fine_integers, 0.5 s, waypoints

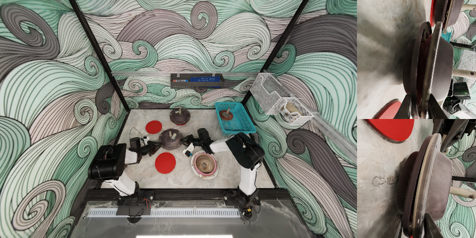R 344 29 61, 26 87 -41, 20 37 91, 26. L 317 198 59, 52 -77 -36, 30 -23 93, 24. Camera -55 60 795, 65 0 -76, 0 -100 0
34443,2931,6070,4831,25039,16419,2632,31722,19762,5932,18283,6809,3184,2396

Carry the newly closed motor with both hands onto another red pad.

35069,3224,7532,3908,24330,16555,0,32627,19776,7647,18116,5919,4027,0
